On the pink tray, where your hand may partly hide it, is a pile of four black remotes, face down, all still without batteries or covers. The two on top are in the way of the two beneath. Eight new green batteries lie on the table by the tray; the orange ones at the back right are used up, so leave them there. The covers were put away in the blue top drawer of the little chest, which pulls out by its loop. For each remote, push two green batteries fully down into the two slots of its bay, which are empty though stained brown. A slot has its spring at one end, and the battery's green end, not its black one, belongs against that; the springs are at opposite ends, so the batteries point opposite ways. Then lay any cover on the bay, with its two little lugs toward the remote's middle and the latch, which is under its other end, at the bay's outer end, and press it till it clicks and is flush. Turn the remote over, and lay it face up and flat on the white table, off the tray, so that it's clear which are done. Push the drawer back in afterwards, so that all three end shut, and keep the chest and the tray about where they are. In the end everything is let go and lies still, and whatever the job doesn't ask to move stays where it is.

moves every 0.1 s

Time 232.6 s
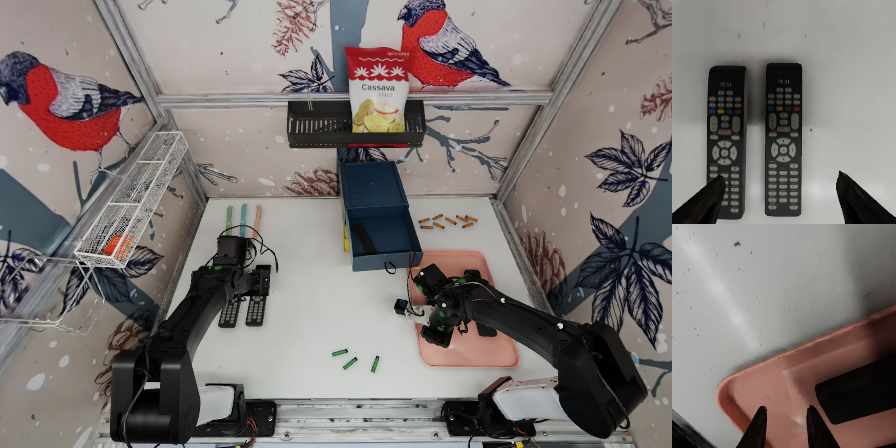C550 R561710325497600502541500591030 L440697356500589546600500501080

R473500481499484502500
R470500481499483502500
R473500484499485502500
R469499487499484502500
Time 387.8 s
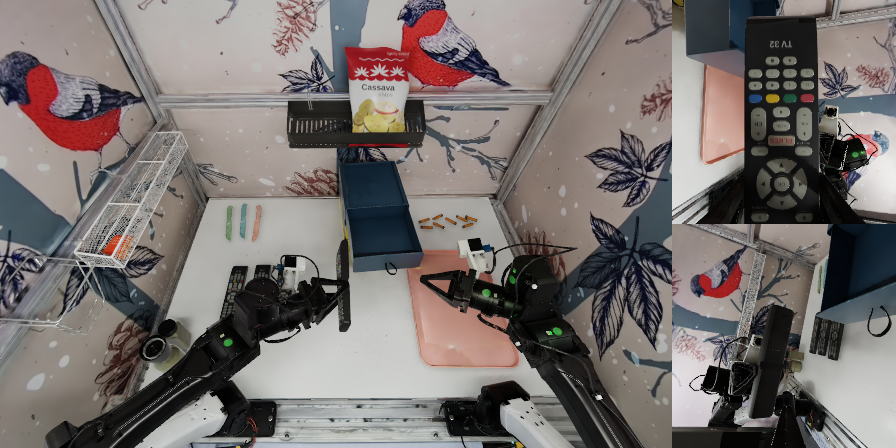C550 R545646333412520542530593520000 L503652329584522549525403501048

R518515490501499487500 L488530504498505522490
R520517489502499486500 L487532506499505523490
R516513490501499489500 L489523507500504518490
R516512490502499488500 L489525509501503520490
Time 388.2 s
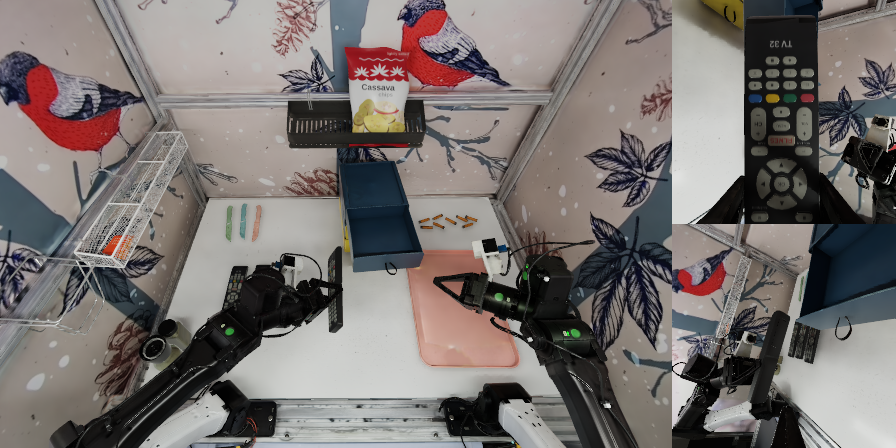C550 R552648332416528547543587525000 L499663332579540547544410503048

R517514489502498487500 L489527510501504522490
R514511491501499490500 L491519510501503518490
R512513493502499489500 L488523513501502520490
R511515494502499488500 L487527515501501522490
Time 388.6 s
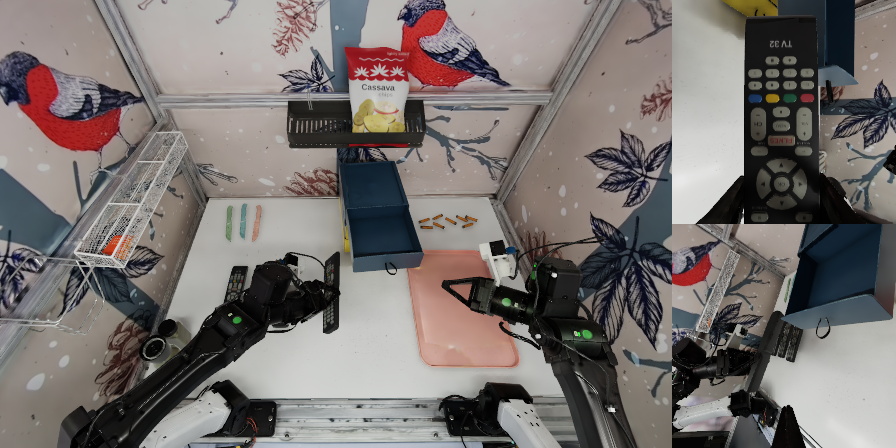C550 R556649331421535550554579530000 L497671334571554545560420502048

R509512496501500490500 L489521513501501518490
R507513501502502489500 L487525515501501520490
R503516505502502487500 L485527517502500523490
R502515505501502490500 L488520516501500518490
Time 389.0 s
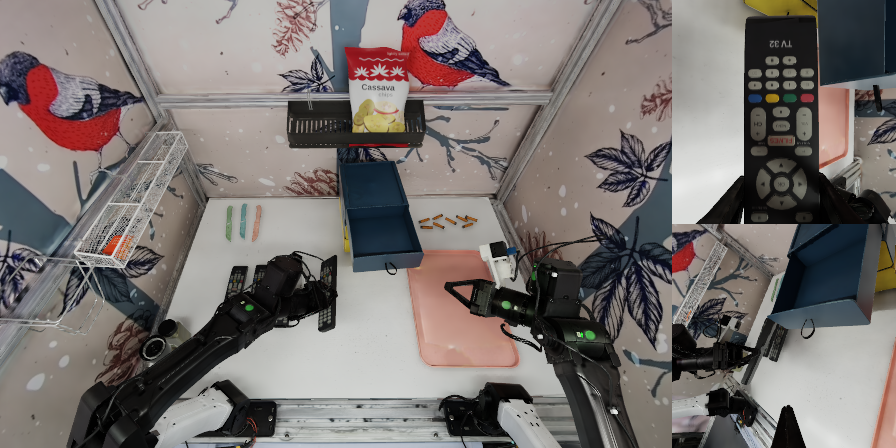C550 R558652331426541553563570534000 L494680339559567544574433502048

R499516509503503488500 L486524517501500521490
R498517515505505486500 L484527518501500523490
R498516513504505489500 L487520515501500519490
R499518518504507488500 L485525516501500521490
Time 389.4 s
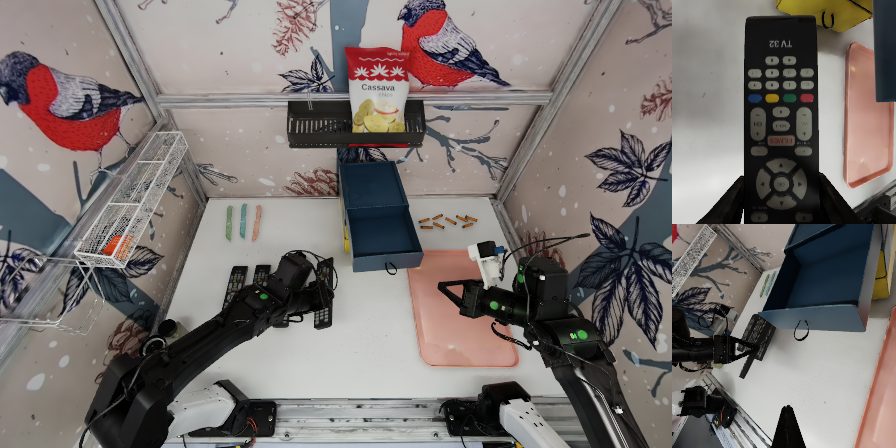C550 R556654333431546556571559539000 L491689343546577544586448501048

R497520522505509487500 L484527517501500523490
R497517518503507490500 L488521515501500519490
R497519522504509489500 L483522517500500521490
R498520526505510488500 L479521520501500523490
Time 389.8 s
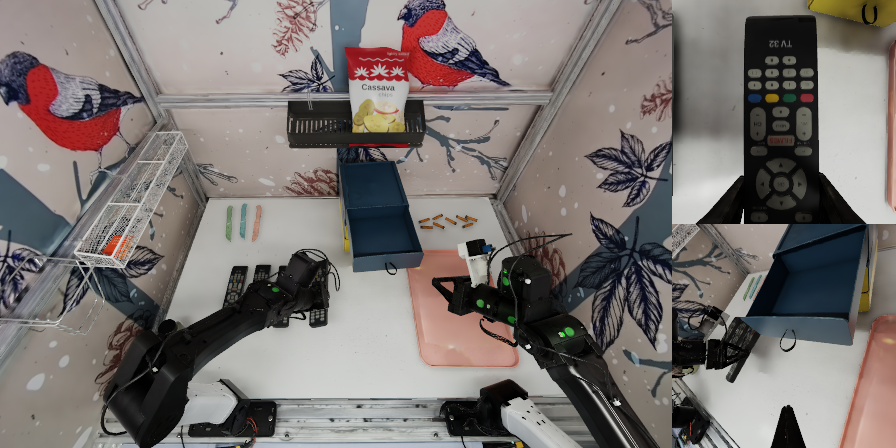C550 R553657337438549562578547541000 L488697348531584545594465501048

R492523526507509485500 L474525524501500527490
R493524528508510484500 L468529524500500530490
R499518523506509488500 L473519517500499523490
R502515521506509489500 L478522512500499518490
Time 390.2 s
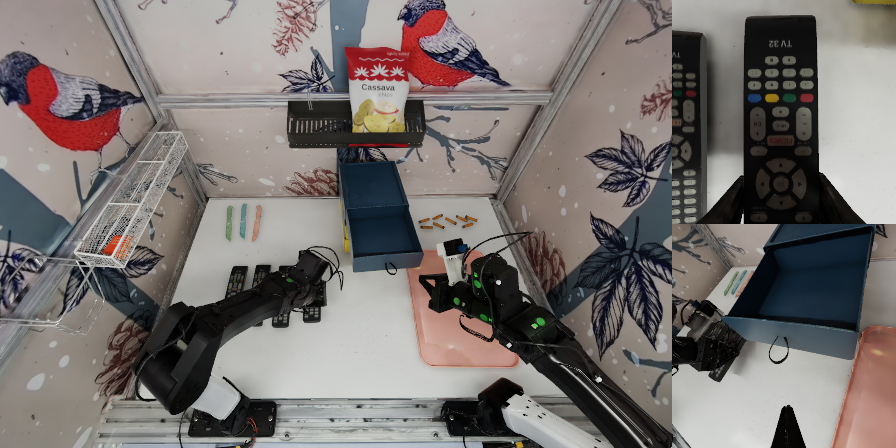C550 R549663343447553567585533541000 L482706353512589545599487500048

R501513519507508490500 L485527507500499514490
R498515516506506490500 L488535505499499513490
R499515513504505491500 L489534501499499512490
R499517515505506490500 L489526499499499509490
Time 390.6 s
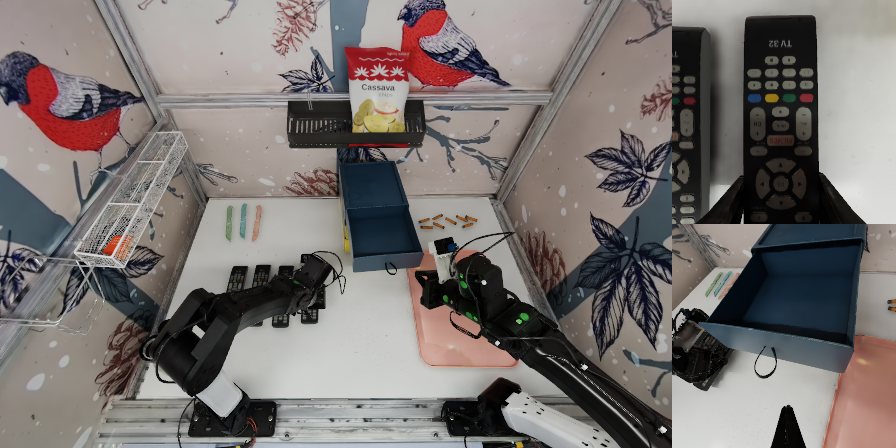C550 R547665347455552572589523539000 L480715355504589545600495501048

R497518515506506489500 L492517499499499506490
R496520514506505489500 L493513500499499505490
R500515512504505491500 L493512498498499505490
R502511511504505493500 L491513495497499506490
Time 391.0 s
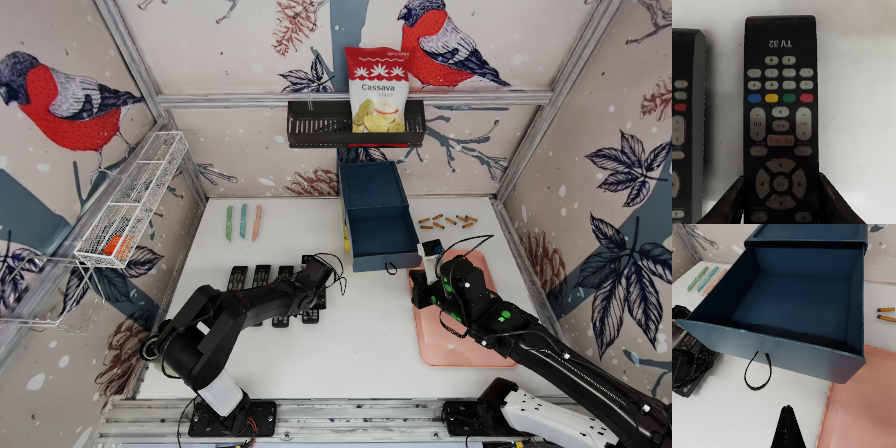C550 R545669350462552576592512538000 L481716357504588547600495501048

R501510510504505494500 L491513494497500506490
R499513508503504493500 L491514494497500506490
R500516507502503493500 L491514493497500506490
R500516507502504493500 L491514493496499505490
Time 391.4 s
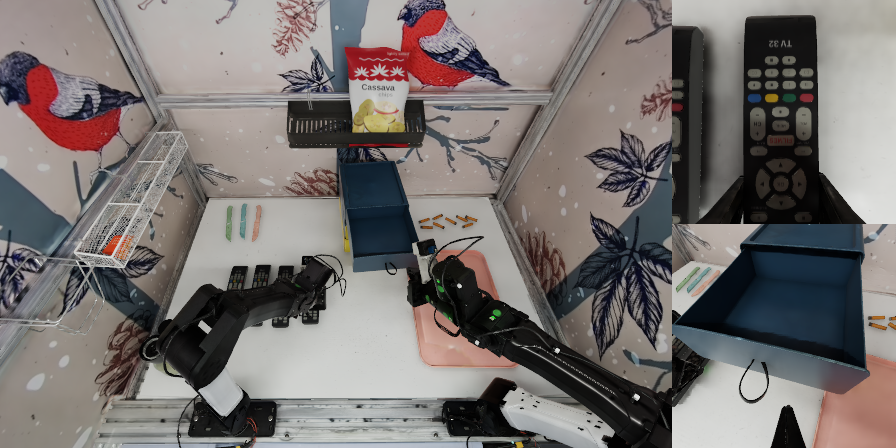C550 R544670352466551579593506537000 L480717357503588548600496501048

R500516507502504493500 L491514494496499505490
R500514506501503494500 L492513494496499505490
R503511504501503496500 L491512494496499505490
R504509502500502498500 L491511493496499505490
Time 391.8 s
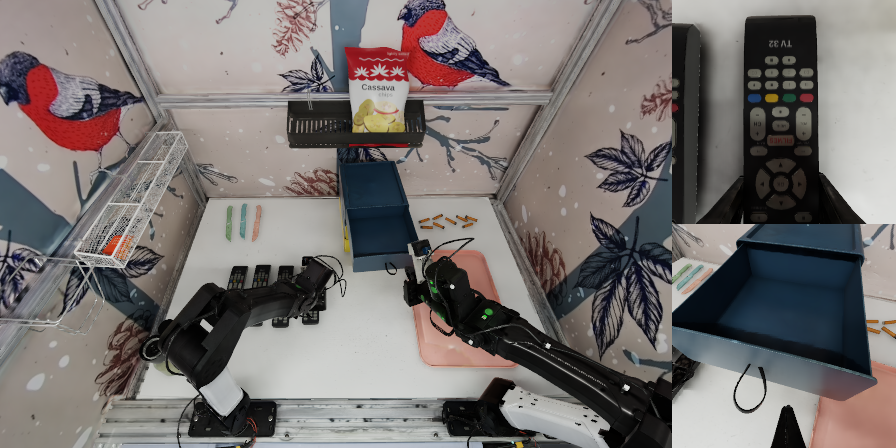C550 R543671354469550581594501535000 L481718357503588548600496501048

R504510501 L491510493496499505490
R503510500 L491510493496499506490
R503510500 L491510493496499506490
R503508500 L491509493496499505490
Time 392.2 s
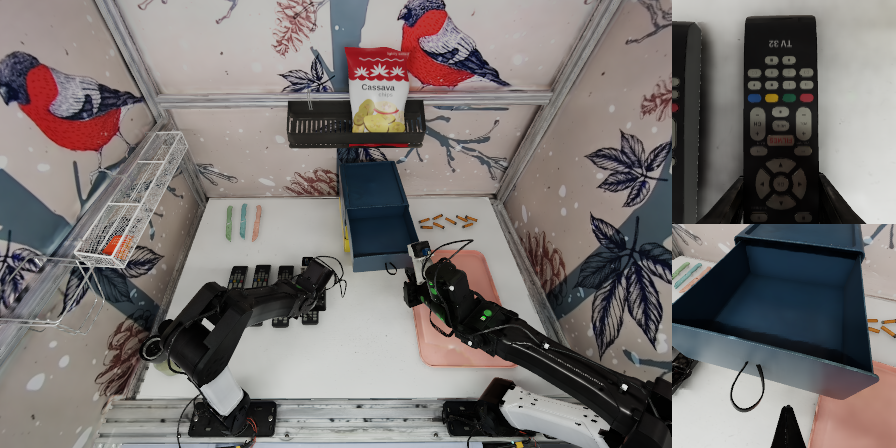C550 R543672354469550581594500535000 L480719357502588548600497501048

R502505501 L493507493496500504490
R502503501 L494507493496500503490
R501503500 L495506492496500503490
R500502500 L495506493496500502490
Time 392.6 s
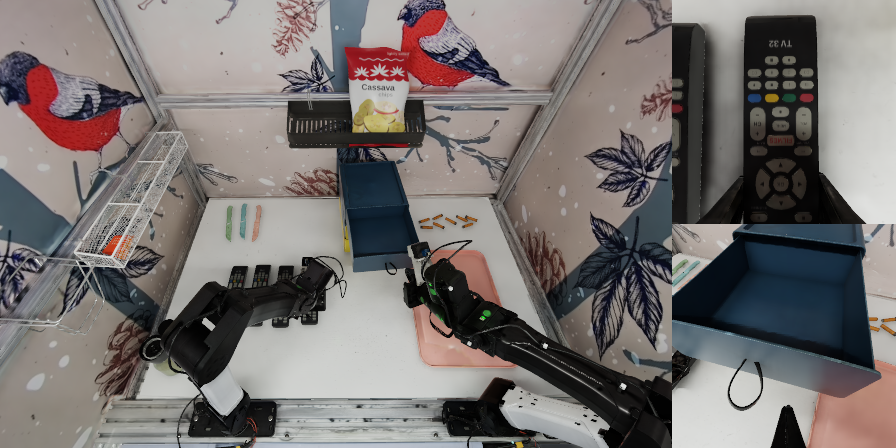C550 R544673353470551581594500535000 L480719357501588548600498501048

L496506493497500502490
L497505494497500502490
L497505494497500501490
L496505494497500501490
